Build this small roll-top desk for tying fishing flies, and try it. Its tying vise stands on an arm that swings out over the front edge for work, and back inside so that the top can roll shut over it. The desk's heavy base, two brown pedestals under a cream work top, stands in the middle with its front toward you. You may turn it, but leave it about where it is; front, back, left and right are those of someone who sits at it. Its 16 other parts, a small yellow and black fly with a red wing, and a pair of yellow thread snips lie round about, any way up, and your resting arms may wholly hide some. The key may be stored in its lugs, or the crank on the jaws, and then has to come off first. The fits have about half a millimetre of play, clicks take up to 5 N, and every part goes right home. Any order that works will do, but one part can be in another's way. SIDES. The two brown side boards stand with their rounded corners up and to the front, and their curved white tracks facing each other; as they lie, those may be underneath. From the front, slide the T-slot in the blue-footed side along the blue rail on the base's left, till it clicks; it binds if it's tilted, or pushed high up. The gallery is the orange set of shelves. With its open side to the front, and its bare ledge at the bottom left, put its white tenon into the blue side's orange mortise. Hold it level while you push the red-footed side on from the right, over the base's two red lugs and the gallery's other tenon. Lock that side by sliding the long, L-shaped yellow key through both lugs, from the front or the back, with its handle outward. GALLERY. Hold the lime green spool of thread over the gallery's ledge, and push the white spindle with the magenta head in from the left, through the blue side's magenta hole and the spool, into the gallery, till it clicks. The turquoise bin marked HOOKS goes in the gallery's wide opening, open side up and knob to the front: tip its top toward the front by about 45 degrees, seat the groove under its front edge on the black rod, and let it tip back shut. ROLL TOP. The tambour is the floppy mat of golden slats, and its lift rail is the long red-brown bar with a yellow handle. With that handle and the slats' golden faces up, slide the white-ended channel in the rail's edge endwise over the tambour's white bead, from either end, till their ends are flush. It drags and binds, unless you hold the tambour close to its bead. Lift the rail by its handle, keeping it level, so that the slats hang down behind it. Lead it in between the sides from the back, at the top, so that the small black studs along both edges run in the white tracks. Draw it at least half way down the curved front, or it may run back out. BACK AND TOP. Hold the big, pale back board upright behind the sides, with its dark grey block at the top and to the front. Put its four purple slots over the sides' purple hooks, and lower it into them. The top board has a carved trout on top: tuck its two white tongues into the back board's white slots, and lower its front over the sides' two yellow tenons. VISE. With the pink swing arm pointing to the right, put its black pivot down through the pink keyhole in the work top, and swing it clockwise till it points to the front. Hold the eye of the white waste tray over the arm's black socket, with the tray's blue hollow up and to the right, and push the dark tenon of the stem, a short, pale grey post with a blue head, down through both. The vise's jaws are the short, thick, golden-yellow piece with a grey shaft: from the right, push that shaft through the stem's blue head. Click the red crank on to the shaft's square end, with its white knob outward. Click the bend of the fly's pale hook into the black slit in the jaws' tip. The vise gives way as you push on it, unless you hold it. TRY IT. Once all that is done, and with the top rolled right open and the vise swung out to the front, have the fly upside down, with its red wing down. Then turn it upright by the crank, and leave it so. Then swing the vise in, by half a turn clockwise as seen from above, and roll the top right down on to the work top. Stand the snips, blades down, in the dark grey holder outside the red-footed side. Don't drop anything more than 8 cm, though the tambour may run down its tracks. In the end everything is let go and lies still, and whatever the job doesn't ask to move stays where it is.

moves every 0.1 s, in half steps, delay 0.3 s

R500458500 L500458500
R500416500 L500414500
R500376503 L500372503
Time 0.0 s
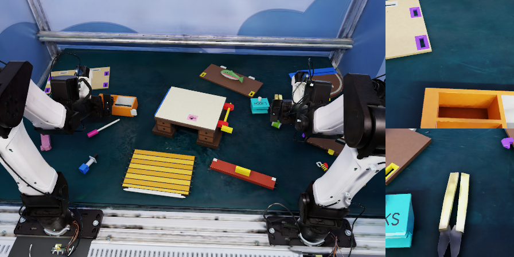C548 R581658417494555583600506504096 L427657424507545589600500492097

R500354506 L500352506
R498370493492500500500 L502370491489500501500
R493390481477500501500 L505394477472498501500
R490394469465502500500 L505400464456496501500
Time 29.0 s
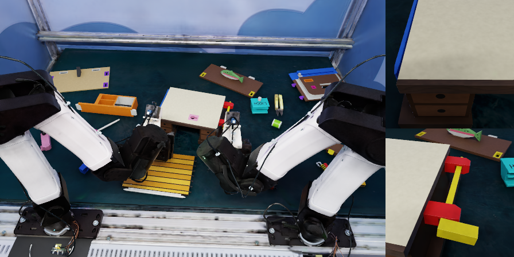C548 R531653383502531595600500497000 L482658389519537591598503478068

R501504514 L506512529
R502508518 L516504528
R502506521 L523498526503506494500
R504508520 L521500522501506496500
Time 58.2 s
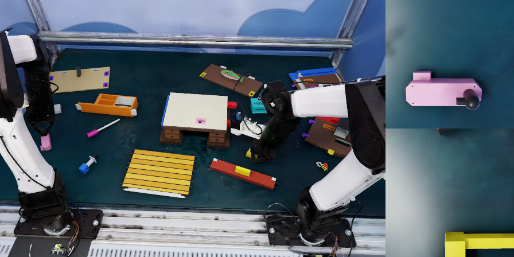C548 R551672376476597509550505586024 L395657388476596486458502591068

R503468503
R502470504
R502472504
R503470503
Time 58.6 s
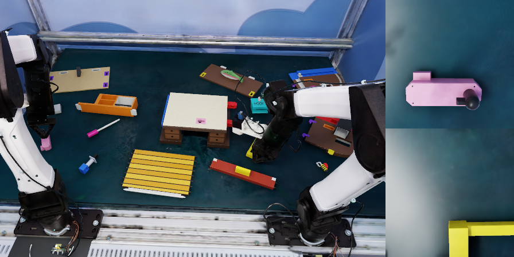C548 R552670375476597508551506586024 L395657388476596486458502591088

R503468506
R502466504
R502470504
R500476506
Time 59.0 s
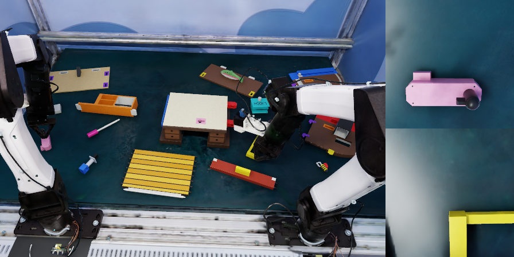C548 R552667375476597508552506585024 L395657388476596486458502591088

R500482506
R497484506
R498484509
R496484510
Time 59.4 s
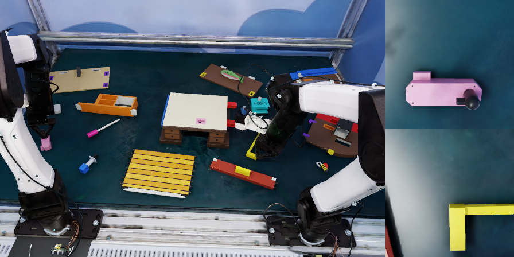C548 R553665374476597508551506586024 L395657388476596486458502591088

R496484510
R498486509
R497492503
hold
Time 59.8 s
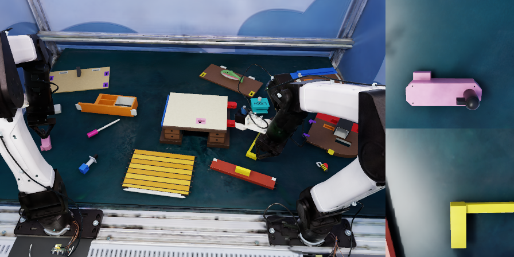C548 R553664375476597508551506586024 L395657388476596486458502591088

hold
hold
hold
hold
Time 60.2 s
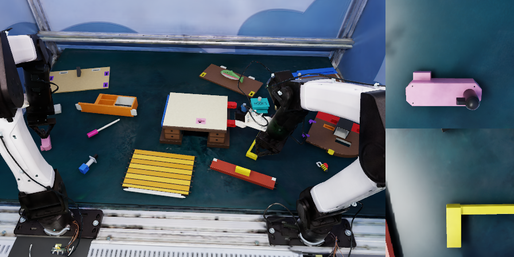C548 R553663375475596509551505586024 L395657388476596486458502591088

L493522499
L487540496
L487544494
L490548491
L487544494
L486534495
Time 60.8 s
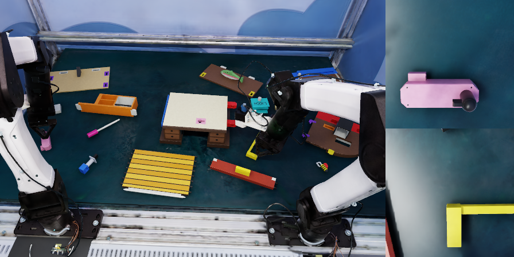C548 R553663375475596509551505586024 L395659388475596487459501591088

L487534494
L487530494
L490532491
L490526491
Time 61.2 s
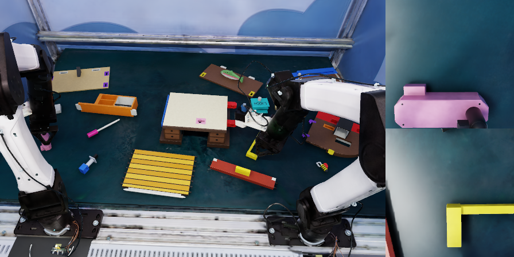C548 R553663375475596509551505586024 L394664388475596487459502591088

L490524491
L490524491
L489528488
L491530486
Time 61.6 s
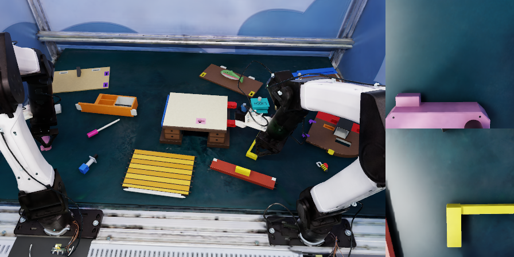C548 R553663375475596509551505586024 L393667388475596488459501591088

L492524488
L494516489
L494512489
L494510489
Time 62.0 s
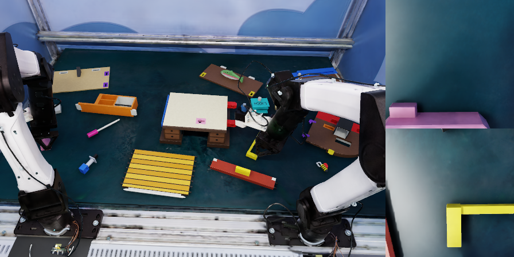C548 R553663375475596509551505586024 L392670388475596488459501591088

L495510488
L494510486
L495510488
L498506493
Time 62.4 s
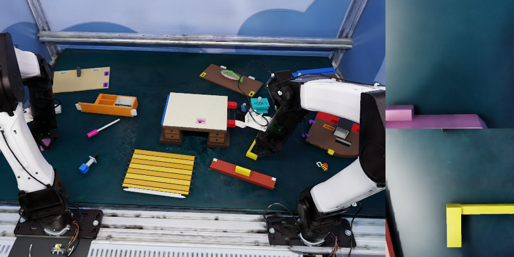C548 R553663375475596509551505586024 L392670388475596488459501591088

hold
hold
hold
L500500500501500499460
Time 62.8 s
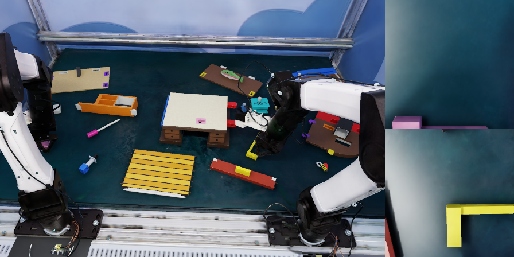C548 R553663375475596509551505586024 L391671386476596487459502591088

L500500500501500499460
L500500500500500500460
L500500500500500500460
L500500500500500500460
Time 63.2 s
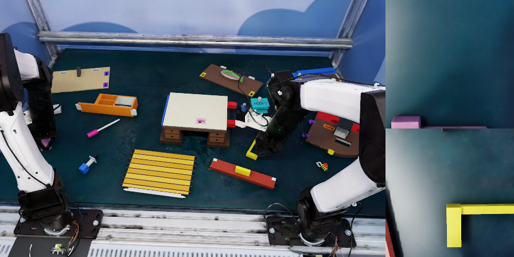C548 R553663375475596509551505586024 L391671387476596487459502591069

L500500500500500500460
hold
hold
hold
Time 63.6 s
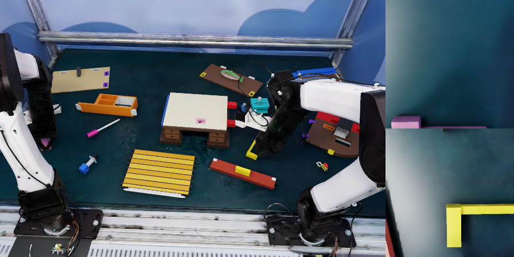C548 R553663375475596509551505586024 L391671387476596487459502591068

hold
R509498490507502501517 L500476500
R517494478513502506517 L501454499
R507492477520502510509 L506436487507502495490
R493496481520500513500 L510420480514506494490
R473498491518498516500 L532424491526514486490
R463496502518500519500 L557444503532522480490
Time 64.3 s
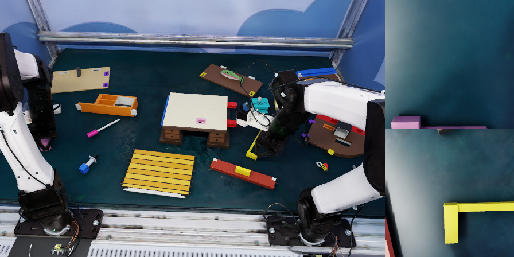C548 R554661375474595515552501586041 L392670386476596485459504591068

R454490507518500522500 L580468516533530473490
R449486508520500523500 L588476531535532470490
R445482510518502525500 L594470548540534471490
R445480510518502525500 L596464557545536471490
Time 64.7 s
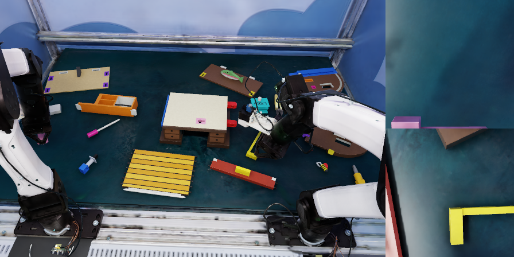C548 R551658374467591526551494586041 L395661384481598498463494593068

R445476510518502527500 L598458559545536471490
R447474508517502529500 L599456557545536471490
R462484506511502521500 L573462547536526478490
R462482503510502522500 L574460543536526478490
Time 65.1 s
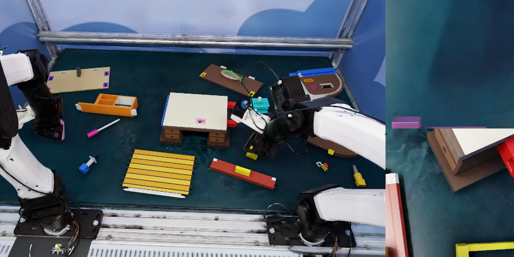C548 R543654376457583535551490586041 L408659388495599515477484596068

R459480501511502524500 L580454540537530477490
R466486499509500519500 L568458535532526480490
R463480499510500522500 L575450533536528478490
R460476499511500524500 L582446534538530475490
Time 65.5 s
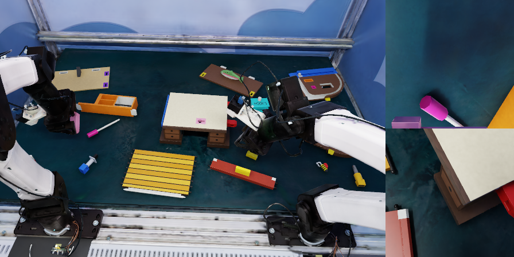C548 R536649377448575541552489585041 L418656393508596527487474596068

R466482496509500519500 L569452528533526481490
R464476495510498522500 L576442526536530478490
R464472495510500525500 L582438526538532475490
R471480496508500521500 L570446521533528479490
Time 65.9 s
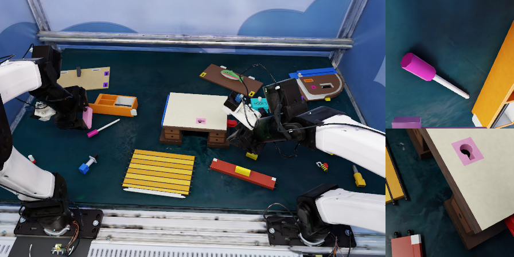C548 R531645376441568544552490585041 L428653395521591536495464593068

R468474490508498524500 L576438517536532478490
R466468490508498526500 L583434516538534475490
R459462482510494531500 L597424506544542472490
R459458479512494532500 L602418501545544471490
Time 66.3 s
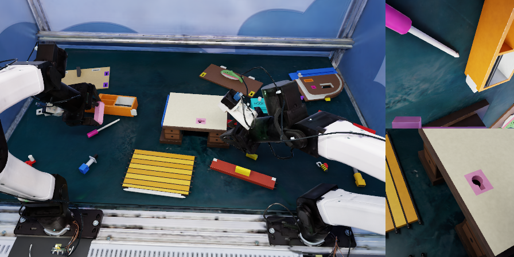C548 R526641375434559546551491585041 L437649396533585542503455589068

R461454478510494533500 L600412494547546469490
R461452478507494534500 L599410489547546469490
R463450478507494534500 L595410481547548469490
R468452476507494534500 L594408474547548469490
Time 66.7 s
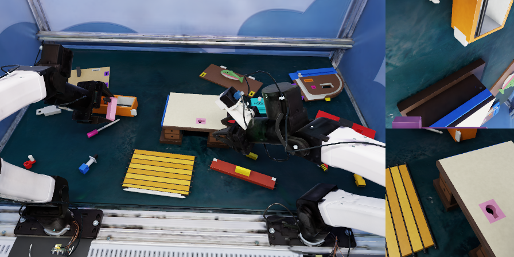C548 R519634371424546546549493587041 L450643395550574545513442580068

R469452475506494535500 L590408466547550469490
R470452473506494535500 L587406460546550467490
R469450475505492534500 L583404453546550467490
R472448475505492534500 L578404447548552468490
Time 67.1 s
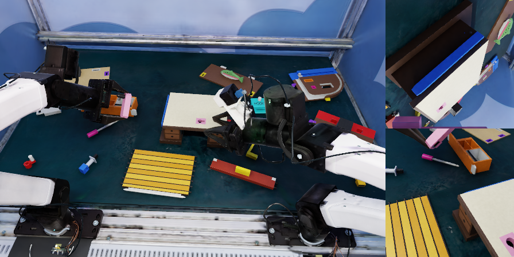C548 R514626366416533543545497589041 L462636391567561543520429568068

R472448480505494534500 L575404441548552468490
R472448480505494534500 L572404435548552468490
R474454487503494532500 L566406430547552469490
R477456493503496530500 L560406428547554469490
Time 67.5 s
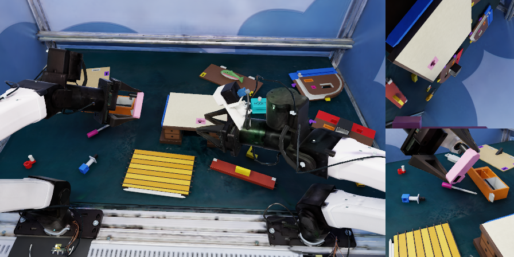C548 R509619362410521538539502592041 L471630385580548537523420555068

R480470501501498523500 L553408429548552468490
R483478501502498518500 L546416431547550469490
R489484503502500515500 L535426443540542474490
R492486503502500513500 L530428449538540475490
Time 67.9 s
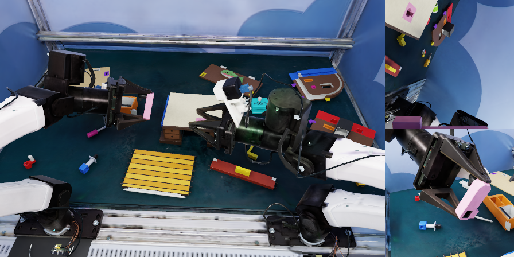C548 R505612359406508533534505594041 L480622376591535524524411538068

R493488502502500510500 L527432455537536477490
R493492502500500508500 L526436453537536477490
R494490500502500510500 L522444461532530480490
R492490503503500508500 L518448468530528481490
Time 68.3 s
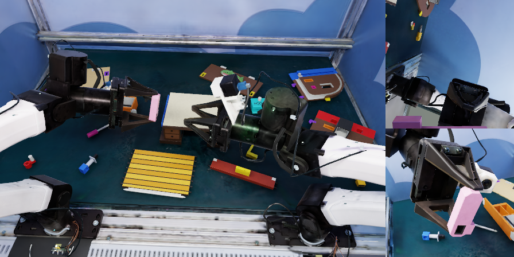C548 R503611360406504533533507594041 L485617370596525512521406526068

R490490505503500508500 L518450474529528483490
R493490505502500507500 L517454478528526484490
R494488503502500507500 L515454484528522484490
R494484503503500508500 L514450491528518484490
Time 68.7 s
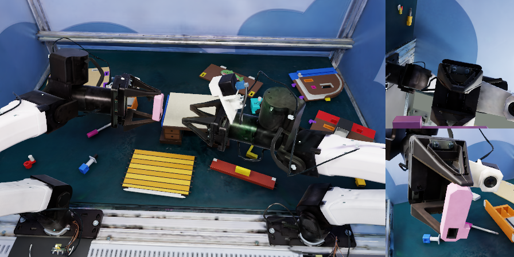C548 R502610360405503532533507594041 L488614367598519504518403517068

R492484506503500508500 L512448495528516484490
R495482506503502508500 L511448494526516486490
R496480504503502508500 L508446491525514487490
R500476503505502510500 L508444488525512487490
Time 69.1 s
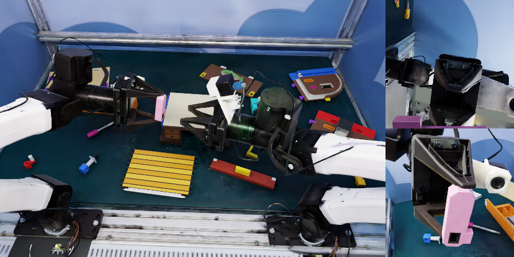C548 R501611361405504532532508594041 L489614367598517499517403515068

R500476503505502510500 L506444487525512487490
R500478503505502510500 L506448487523512486490
R500478503503502508500 L505448488523512486490
R500484503503502506500 L505452488521510489490
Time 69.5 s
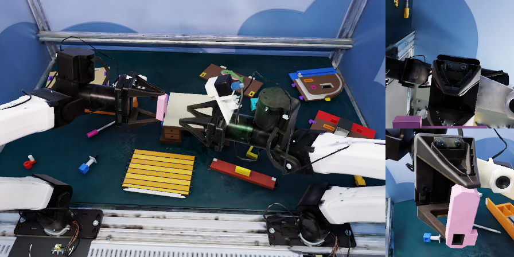C548 R500612361405504532532508594041 L490614367599517498517402513068

R500490503 L504466490515506492490
R499494501 L501482493508504497490
R499496501 L500496494
L500502500
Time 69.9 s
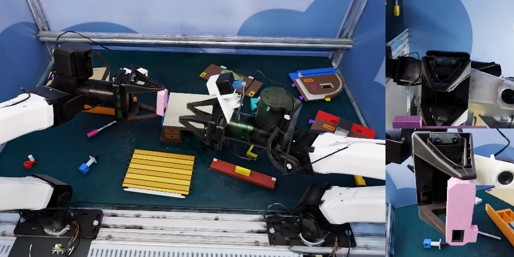C548 R500610361405501532532508595041 L490609367599513495513401506068

hold
hold
hold
hold
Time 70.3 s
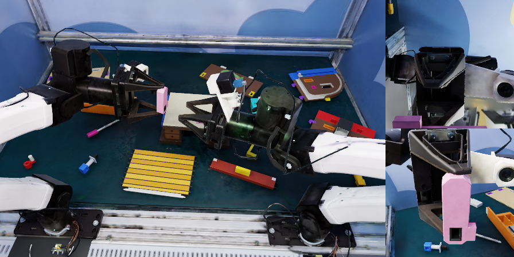C548 R500609361405500531531507595041 L491607366599512494512401502068

hold
hold
R500486500505500515500
R500468500511502529500
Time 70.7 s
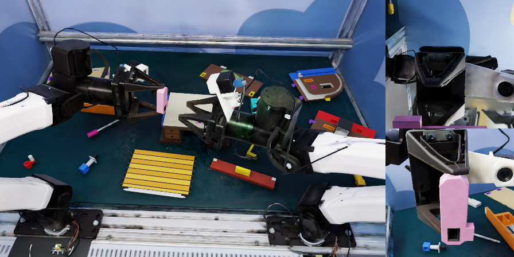C548 R500609361405500532532507594041 L491607366599512494512401502068

R496462502513502536500
R499464501512502535500
R493468505508502526500
R488474505508502518500
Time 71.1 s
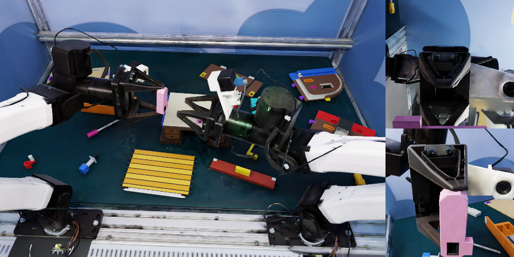C548 R499606362406492532532507595041 L491608366599512494512401503068

R482482505505502510500
R476484508502502507500
R478478510503502506500
R481482509503502506500
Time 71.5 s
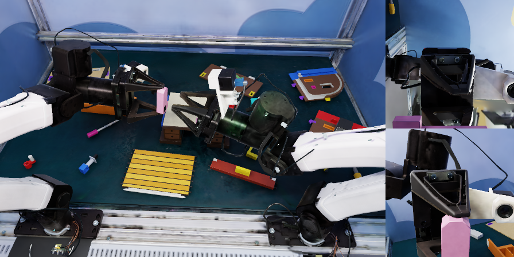C548 R496603363407482532531507595041 L491608366599512494512401503068

R485490511
R492496506
R492496506
R489494503
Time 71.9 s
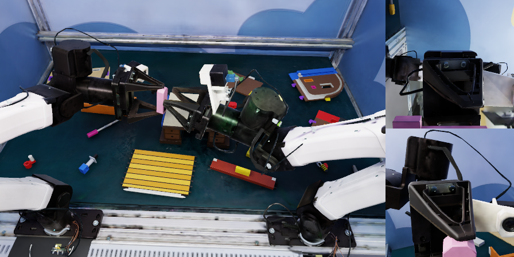C548 R492600364408479532531507595041 L491608366599512494512401503068

R485494505
R486496506
R493500505
hold
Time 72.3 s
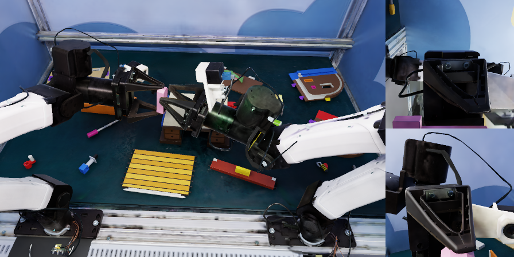C548 R490600365408479532531507595041 L491608366599512494512401503068

hold
hold
hold
R500502500501500499460
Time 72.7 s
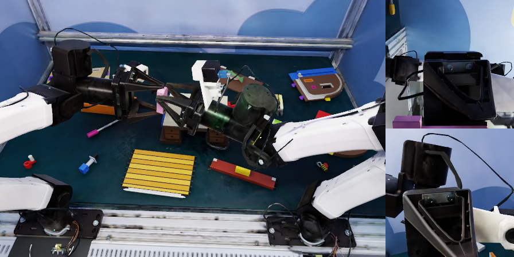C548 R489599366408478532532507595041 L491608366599512494512401503068

R500504500500500500460
R500504500501500499479
R499504499501500499479
R499504499501500499479
hold
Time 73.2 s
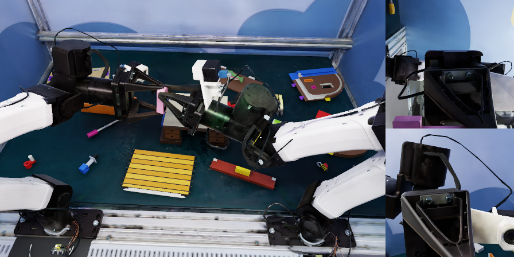C548 R489599366408478533532507594021 L491608366599512494512401502068

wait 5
R499504499
R499504499
R499504499
R499504499
R499504499
R499504499
R499504499
R499504499 L500500500499500499521
R499504499 L500500500499500499521
R499504499 L500500500499500499519
R506498503 L499504499
R507494504 L500506497
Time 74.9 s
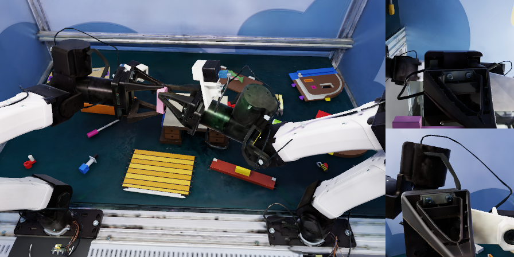C548 R489599365408478533532506595021 L491607366599512494512401502078

R507494504 L500506497
R506494503 L500506497
R504494501 L500508497
R504494501 L499508499
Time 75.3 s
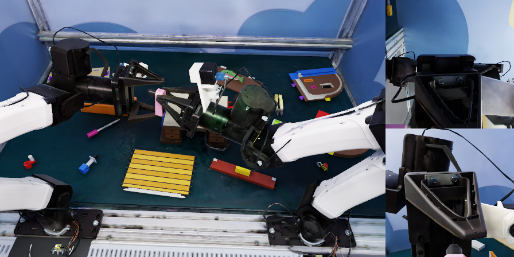C548 R488600365408479532532506595021 L491607366599511495511401502087

R504496501 L500508497
R504498501 L499504499
hold
hold
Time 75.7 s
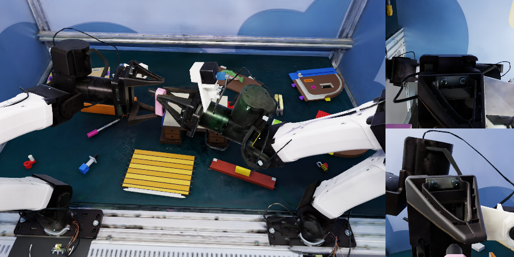C548 R488600365408479532532506595021 L491607366599511495511401502087

hold
hold
hold
hold
